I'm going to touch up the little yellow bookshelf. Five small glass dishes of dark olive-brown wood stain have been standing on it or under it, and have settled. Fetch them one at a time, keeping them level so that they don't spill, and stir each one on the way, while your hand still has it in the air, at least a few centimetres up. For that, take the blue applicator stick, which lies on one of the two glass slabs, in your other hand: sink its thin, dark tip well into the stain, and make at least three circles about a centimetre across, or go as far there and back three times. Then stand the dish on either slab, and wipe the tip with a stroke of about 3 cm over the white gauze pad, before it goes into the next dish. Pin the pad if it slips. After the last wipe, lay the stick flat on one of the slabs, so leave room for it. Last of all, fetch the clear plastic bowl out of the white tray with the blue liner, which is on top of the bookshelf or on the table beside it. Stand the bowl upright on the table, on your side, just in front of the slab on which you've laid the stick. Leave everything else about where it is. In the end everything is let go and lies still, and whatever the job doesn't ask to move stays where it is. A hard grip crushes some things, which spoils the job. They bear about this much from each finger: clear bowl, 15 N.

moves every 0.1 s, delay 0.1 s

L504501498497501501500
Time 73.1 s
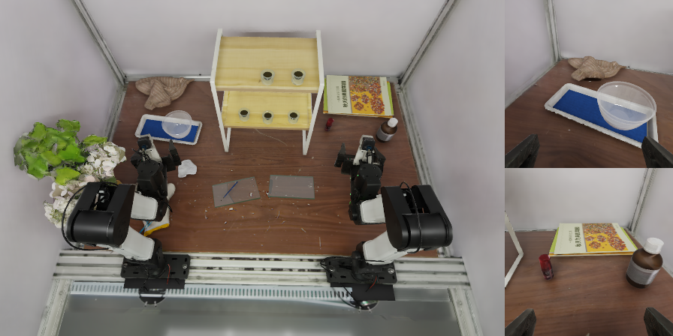C562 R575712378518522596598493484094 L412709383479518596598497522093

L508502497495503501500
L517502493489506503492
L525503491485509504492
L532507488479511505489
L533512488475512506493
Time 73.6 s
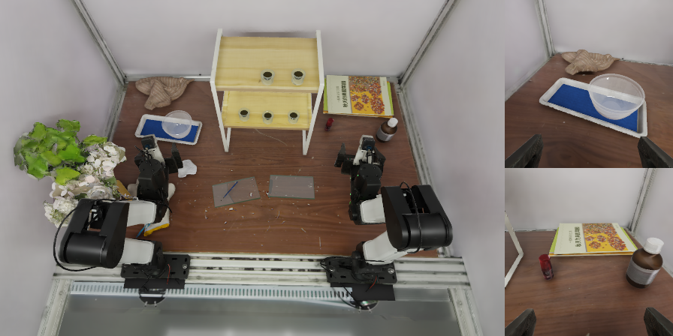C562 R575712378518522596598493484094 L417708381484525596599500516085

L534519485471512507489
L533523481470512508492
R496498499 L532524479469512508489
R492496499499499500500 L530521478470511509493
R479489498498498501492 L528516479472510508490
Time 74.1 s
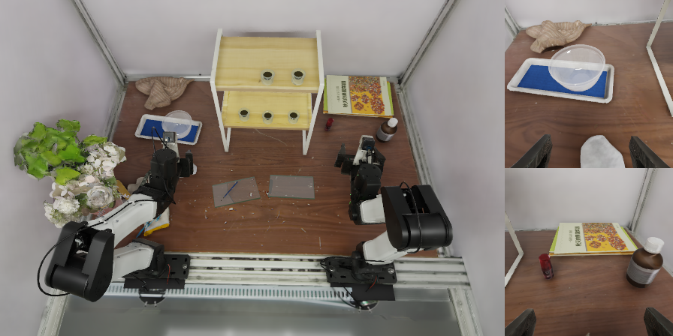C562 R574713378517523596598493484094 L432711377498551586600509497069

R470480496498498502492 L527513479474510507493
R473479498498499502495 L519514481479507506500
R474481498496501502490 L517513482481506505493
R474487497493502502490 L517511483482506504493
R467485495492500502495 L520507486482507503495
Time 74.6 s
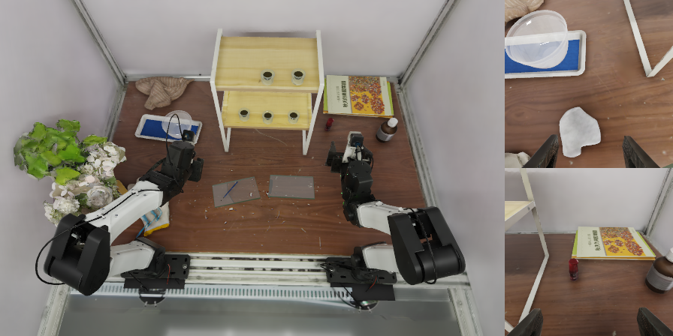C562 R560706377509526596599494492077 L443716372502573568597516480055

R479487497495502502500 L516503490487505502500
R480486496495503502491 L516503489487505502493
R477487495494503501491 L517504487486506502493
R467479495494501502495 L521503487484507503500
R478478497497502502500 L517502490487505502500
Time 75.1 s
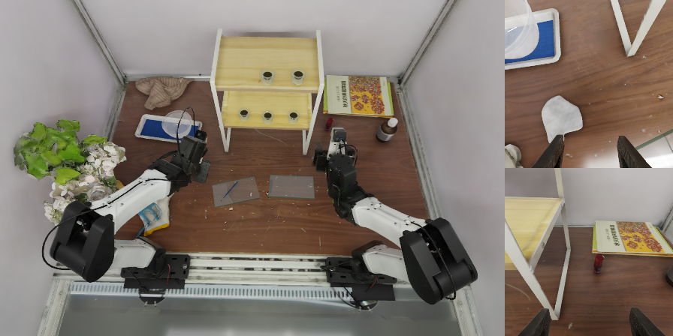C562 R548701375505533594600494496069 L449717369504582557594516471048

R479481498497503502490 L517503488486505502493
R477484498496503502490 L518504485485506503493
R468481499496501502495 L521504485483507503500
R465484506497502502500 L525504484481508503493
R467492511497503501500 L525504482480508504493
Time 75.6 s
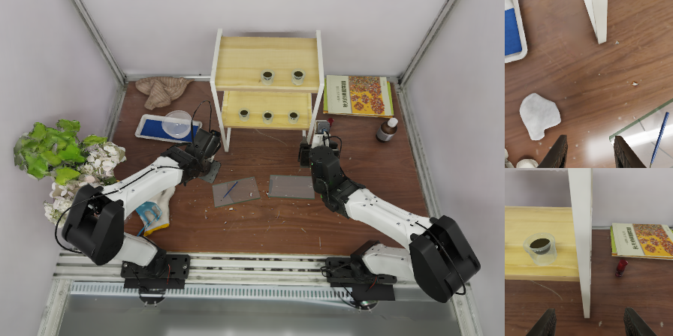C562 R533693375501536593600497501059 L458719366505591541590513459039

R474498511498503501500 L521504482482507504495
R479498512499504501500 L520505479481507504492
R484494511501504502500 L518505479481507505493
R484491512502504502500 L518504480481507505500
R489491509503503502500 L516503481483507504493
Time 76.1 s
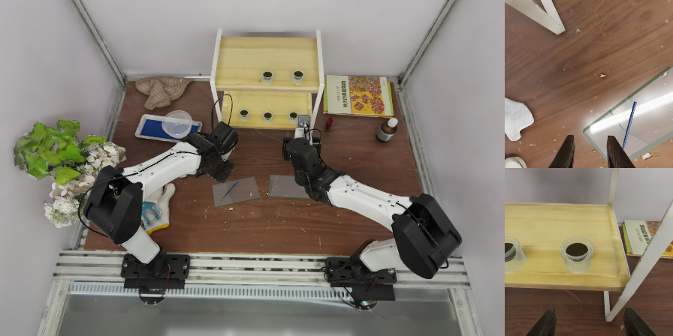C562 R524695379502540591600496500059 L467720363504597524586509449029

R494491506503503502500 L511502482485506504493
R497491504503503502500 L508501483487505504495
R497489504503502503500 L507501485488505504500
R496489504503502503500 L507501486489505503500
R496489504503502503500 L505501487490504503500
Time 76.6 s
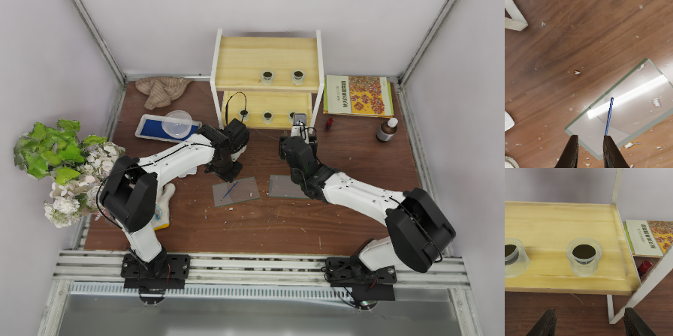C562 R523696380503541591600495499059 L472722360502599510582504443023

R496489504503502503500 L505501487491504503500
R497491503503502502500 L506500488491504503500
R499494502 L504500489492504503500
R500497501 L502500490493503502500
L499500491495502502500
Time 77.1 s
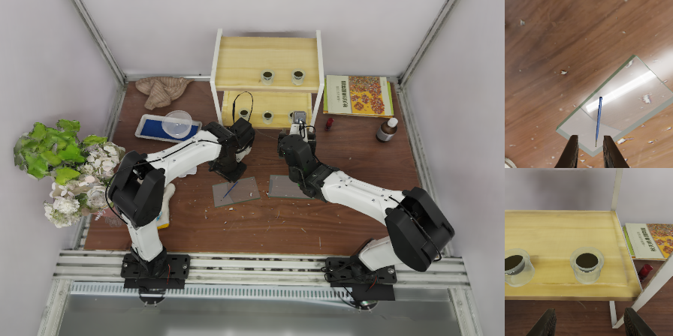C562 R522693381503539592600497498059 L475722359501600505580502441023

L499499492495501502500
L499499493496501502500
L499499493496501502500
L499500494497501502500
L500500495
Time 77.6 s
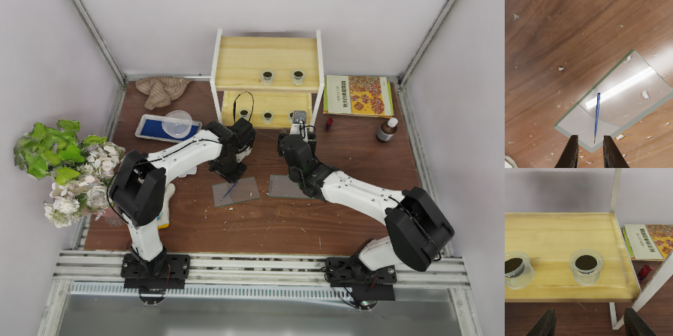C562 R522693381504538592600497497059 L475722358500600502580501440023

L500500497
hold
hold
hold
hold
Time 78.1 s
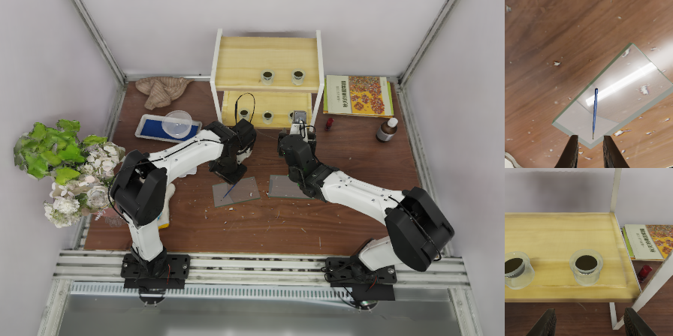C562 R522693381504538592600497497059 L474722357499600500580501439023

R500501505 L501504501
R499502511 L501508500
R499503520 L503516499500501500500
R500503524 L503522498
R501502525 L502525497
R501501516 L500519497
R499500513 L501516499
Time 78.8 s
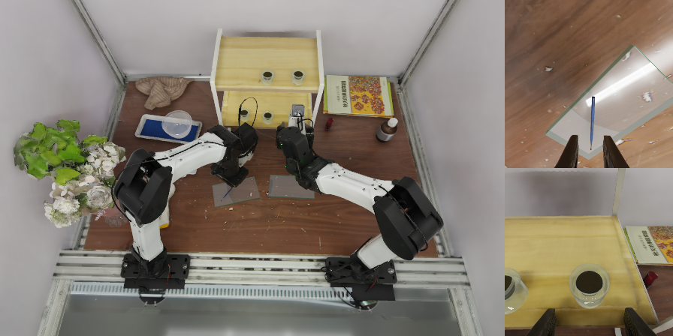C562 R521694388505538592600498496059 L475727356499600500579501439023

R500501512 L501514500
R501501514 L500515498
R501502513 L499516497
R501502510 L499514497
R501501509 L499514498
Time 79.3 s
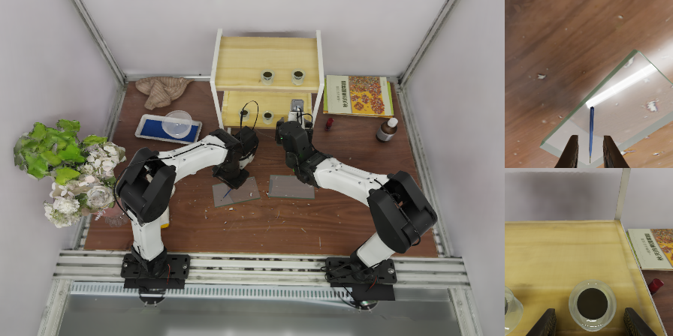C562 R521694392504538593600498496059 L476730356499600500579501438023

R501501508 L499514498
R502501507 L498514498
R502502505 L498511497
R502502503 L498509497
R502502503 L498507497
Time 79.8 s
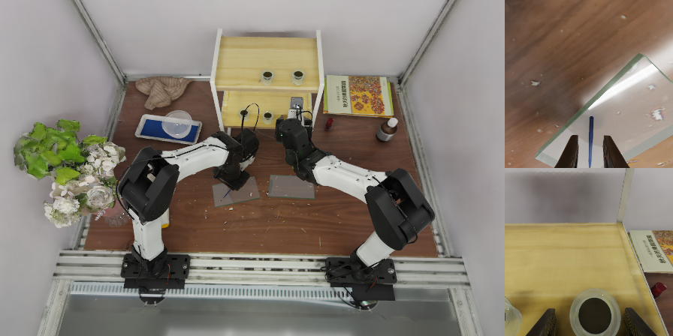C562 R520694394504538593600498497059 L476733357500600501579501438023

R502502502 L498506497
R502502502 L497506497
R502502502 L497506497
R501502501 L498505497
L499503498
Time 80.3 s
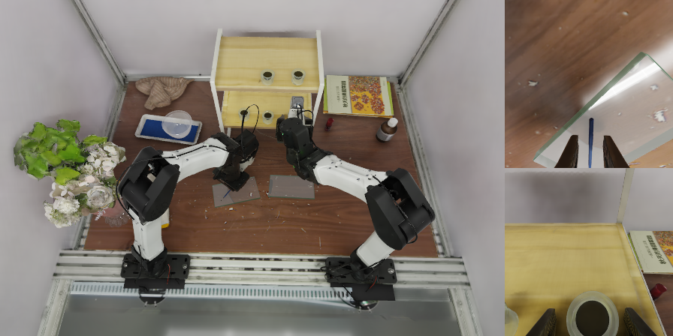C562 R521694395503538592600498497059 L476734356499600500579501438023

hold
hold
hold
R501501500499500500467 L499501500500500500477
R501501500499500500467 L500501500500500500477
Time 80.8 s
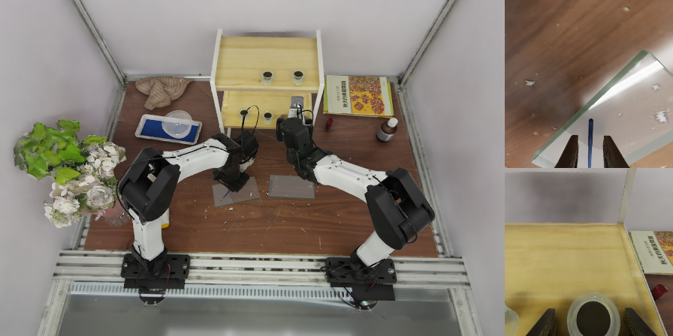C562 R521694395503538592600498498052 L476735356500600500579500438015

R501501500499500500483 L499501500500500500492
R500501499499500500494
R500501499499500500494
R500501499499500499494
R500501499499500499504
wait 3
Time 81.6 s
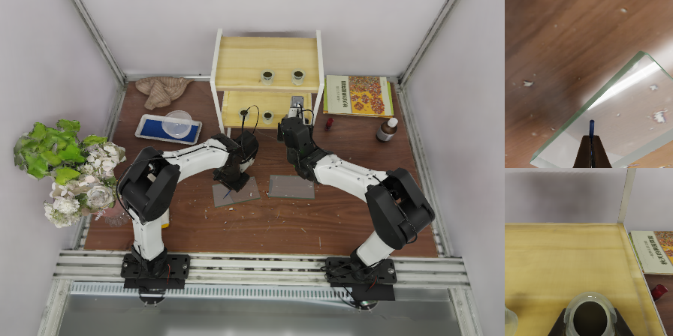C562 R521694395503538592600498498033 L476735356500600500579500438002

R500500499 L499499500
R500500498 L499497500
R500497493 L499488500
R500493488 L499478500
R502489476 L501466500502501498498
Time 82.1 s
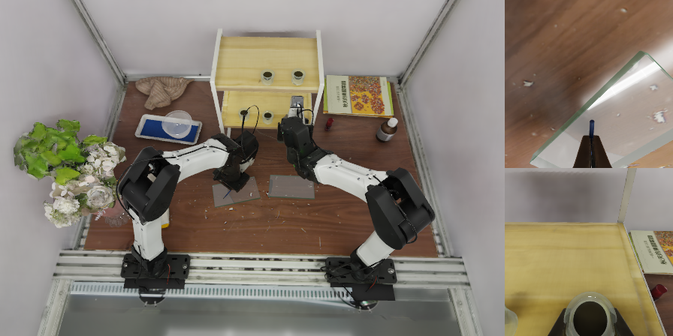C562 R521694395503539592600497498033 L476735356500600500579500438002

R501485464 L504454502505501495498
R503485455502499501500 L510450503509502489498
R506487452503497502500 L514450503513503485498
R509491462503498502500 L513459503512504486498
R509498463502493502500 L515466501512504484498
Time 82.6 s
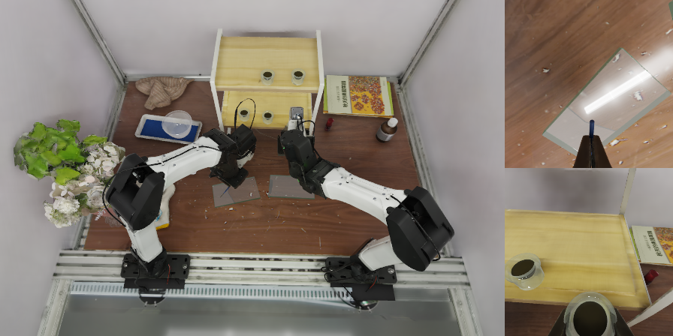C562 R520691379498540591600495505033 L477722355508599508578499438002

R508503463502488503500 L517469501513505482498
R505504469502488502500 L517473502512505484498
R500504476503483503500 L521466504515506481498
R497506483503478503500 L524462506517506479498
R499514485503473503500 L525460505519507476498
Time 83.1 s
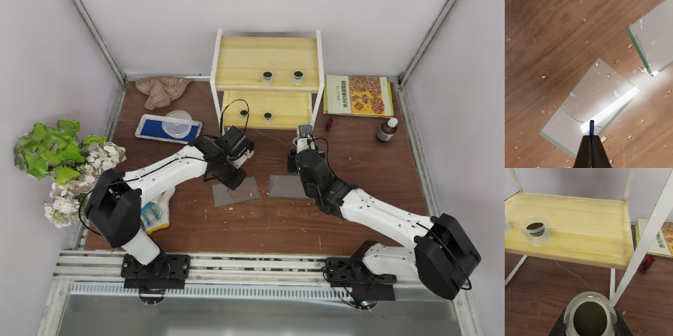C562 R524695368486542590598496517033 L480716354522596517576494435002

R499511490504471504500 L527455506521507474498
R494507492506469505500 L529453507522507473498
R489504492507467506500 L530452508522507473498
R488503490507465506500 L531450508523507473498
R487502489508464506500 L531449508523507472498
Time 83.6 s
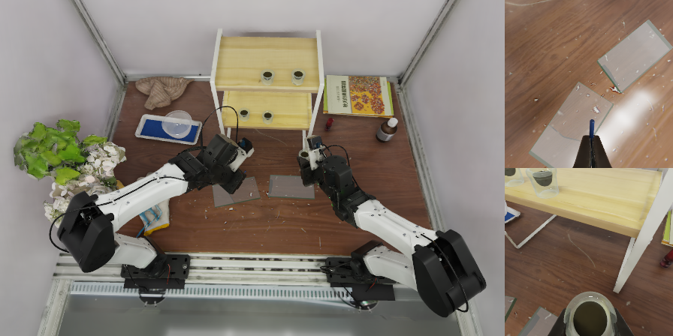C562 R530706364462546580590498543033 L485707353546583532570488430002

R488504488508463505500 L530447507523507472498
R488508485508463504500 L530444507524507471498
R488506484508465504500 L530441507524507471498
R488503484509467504500 L529439506525507470498
R488498486509474504500 L528436505525507470498
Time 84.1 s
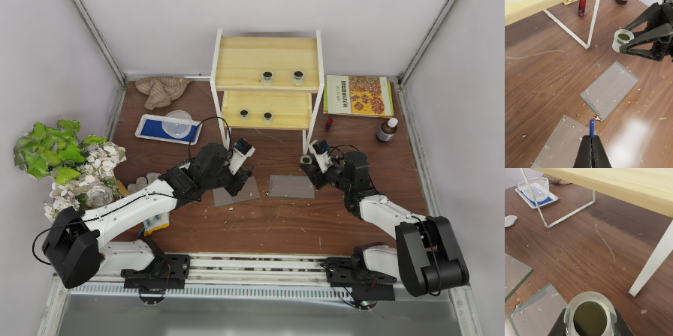C562 R532713362436545562571503571033 L492698353567561543562486423002

R489493489509481504500 L527435504525506469498
R490487493509487503500 L527432503526506468498
R493486496508491503500 L526430502526506468498
R495488499507494502500 L525429502526506468498
R496489500506496502500 L525431502525506469498
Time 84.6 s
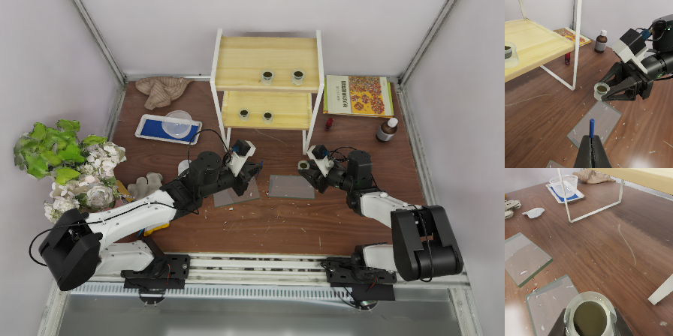C562 R531715359425542551558503582033 L500688353582531548554487417002

R497489501506497502500 L528440505521505474498
R497490501505498502500 L530446508518504478498
R498493501504498501500 L534452513515503483498
R499495501 L537452518513502485498
R500498501 L539455520512501487498
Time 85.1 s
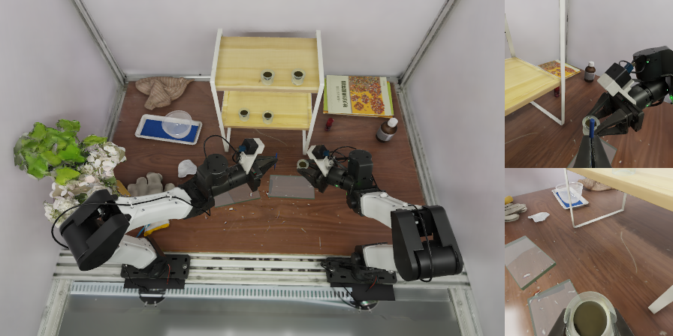C562 R530713359423539551555500584033 L511683355588511547548489413002

L538463521510500488498
L526467514509500490498
L521474513508499491498
L518476512508499491498
L521477514508499491498
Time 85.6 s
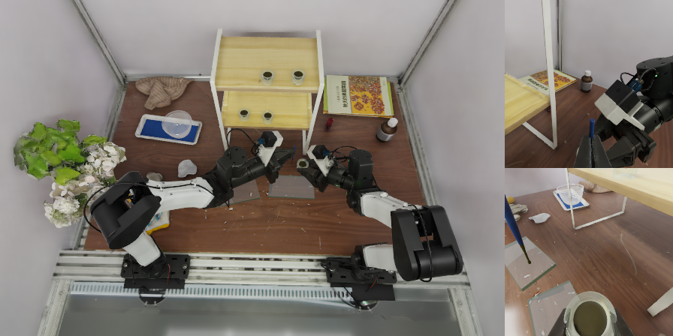C562 R530712359423538551555499584033 L523683361589507545545490412002

L516476511507499491498
L512476508507499491498
L509474507508499491498
L509475507508499491498
L509477507507499492498
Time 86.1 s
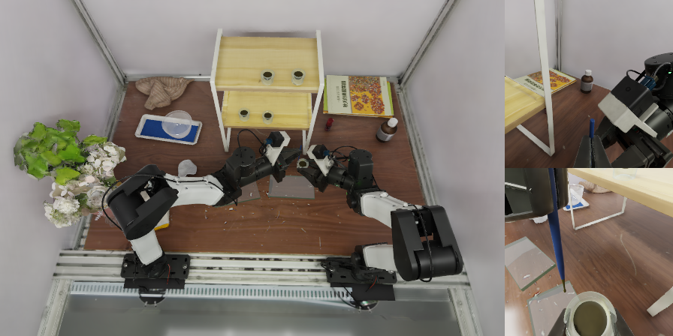C562 R530712359423538551555499584033 L527687363589506545545490412002

L508476506507499492498
L507472505508499491498
L506473505508499491498
L505474504507499492498
L504477504507499492498
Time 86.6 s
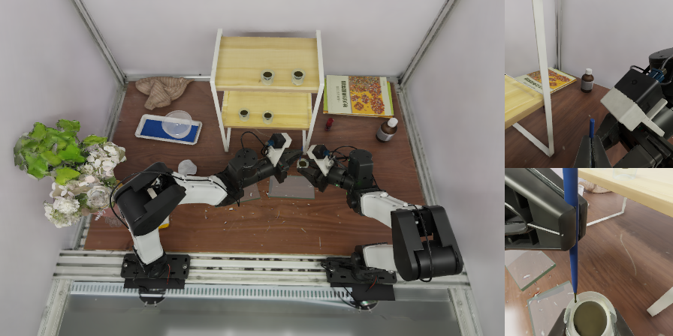C562 R530712359423538551555499584033 L528689364589505545546490412002

L504476503507499492498
L504475503507499493498
L503475503506499493498
L503475503506499493498
L503475503506499493498
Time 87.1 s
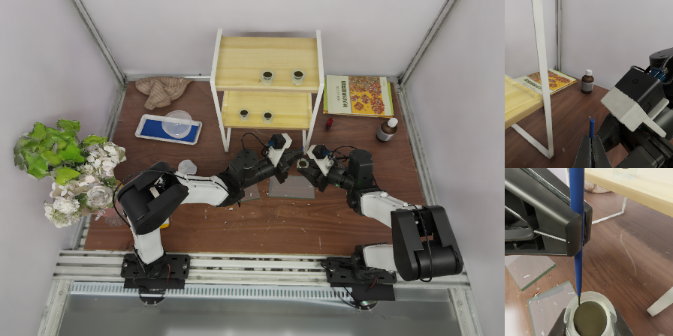C562 R530712359423538551555499584033 L529690364589504545546490412002

L503475503506499494498
L502478503505500495498
L502482502504500496498
L501488501503500497498
L500494501
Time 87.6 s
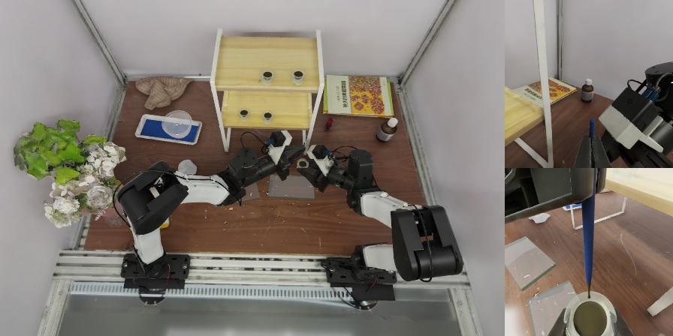C562 R530713359423538551555499584033 L529685365589498546546491411002

L500497500
hold
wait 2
L500504500
L500507500
L500514500
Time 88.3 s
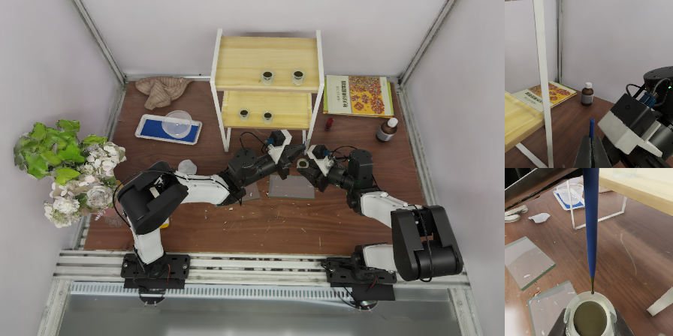C562 R530713359423538551555499584033 L529683365589496546545492411002

L500520499
L500523499
L499523498
L498522497
L497523497
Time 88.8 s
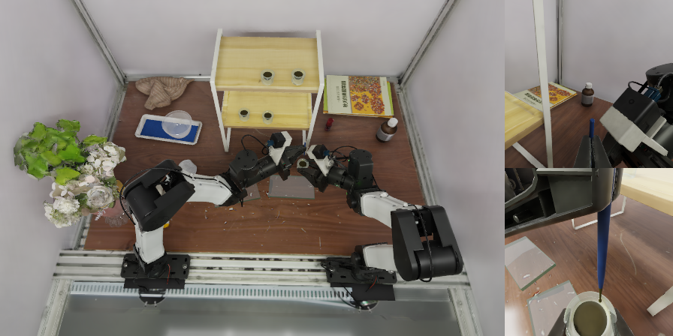C562 R530713359423538551555499584033 L530686365589494546545492411002

L497524497498500503498
L498524497498500503498
L498523497498500503498
L497522497498500502498
L497521497498500503498
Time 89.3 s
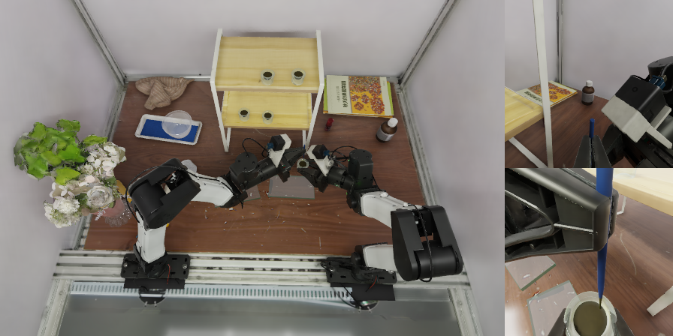C562 R530713359423538551555499584033 L530689365589494546545492411002

L497518497498500502498
L497515497498500502498
L497515497497500503498
L497517497497500503498
L497517497497500503498
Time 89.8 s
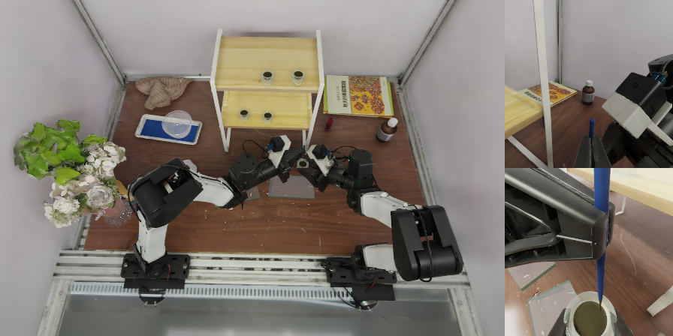C562 R530713359423538551555499584033 L530690365589493546545493411002

L498514497497500503498
L499509498
L500504499
L500503500
L500502500
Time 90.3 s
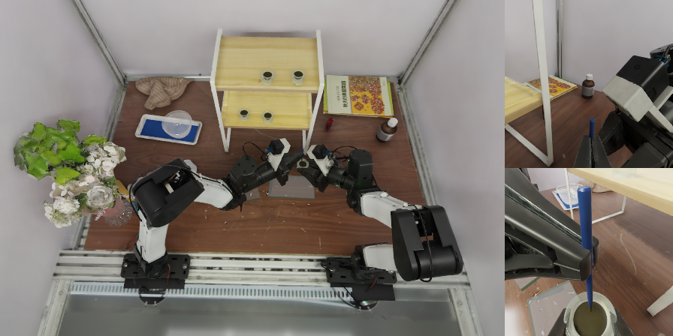C562 R530713359423538551555499584033 L529693364589496546546492411002

L500502500
L500502500
L500502500
hold
hold
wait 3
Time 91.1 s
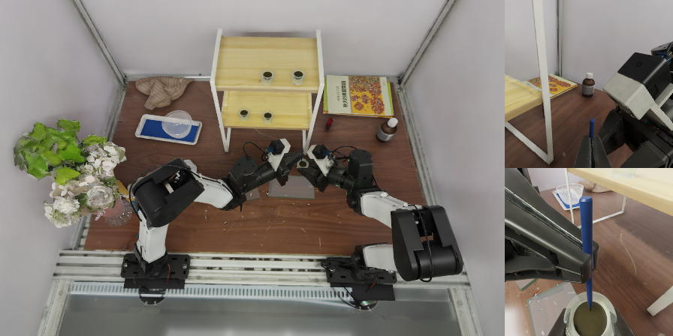C562 R530713359423538551555499584033 L530694364589497546546492411002

hold
L501499499
L502498499
L503497498
L504497498
L503496499
L502495501
L501495502
L501494502
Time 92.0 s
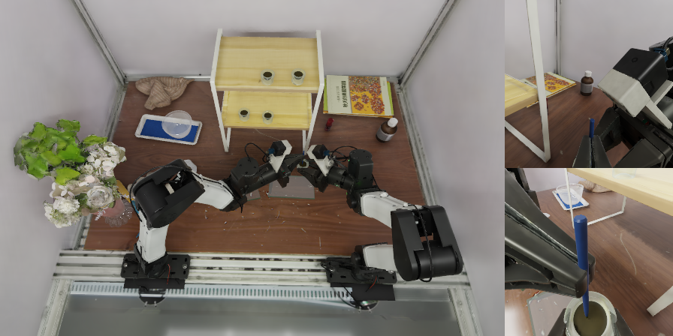C562 R530713359423538551555499584033 L530695363589498546545492411002

L501494502503500499498
L501494502504500500498
L501494502509500502498
L501494502513499505498
L501494502510499503498
L501494501504500500498
L501494501494500495498
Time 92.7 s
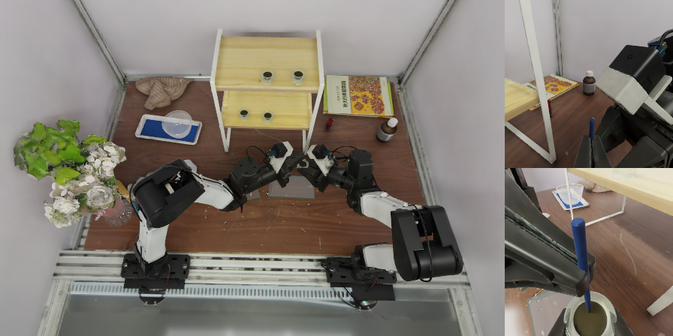C562 R530713359423538551555499584033 L530695363589498546546499411002

L501494501486501491498
L501494501485501490498
L501494501487501491498
L501494501498500497498
L501494501508500502498
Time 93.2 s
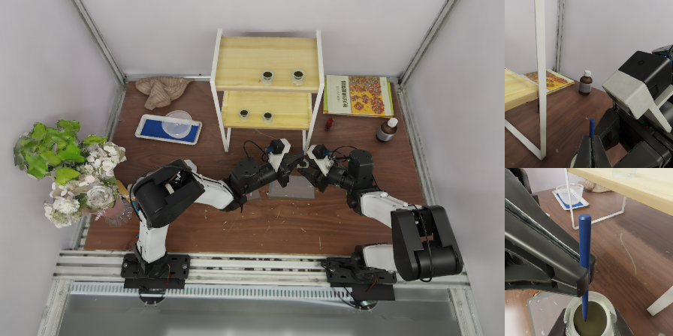C562 R530713359423538551555499584033 L530695364589498546545484412002

L501494501516500506498
L501494501520499509498
L501494501514500506498
L501494501507500502498
L501494501496500495498
